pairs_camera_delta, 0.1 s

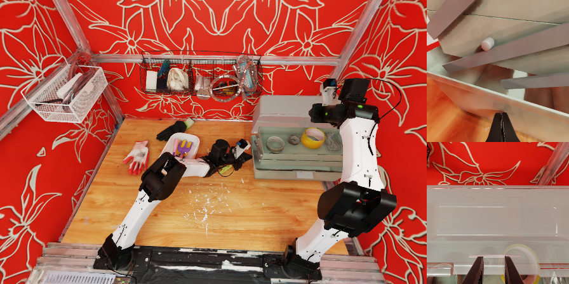R 393 -114 715, 3 -19 98, 100 2 -2, 21. L 175 73 892, 93 -5 37, 30 70 -65, 0. Camera 794, -1 -65 -76

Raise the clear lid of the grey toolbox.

R: position x=+5 y=-17 z=+24 rotation rx=+1.5 ry=+0.1 rz=+0.6 grip=+1 | L: position x=+3 y=-6 z=-6 rotation rx=+1.3 ry=+0.9 rz=-0.8
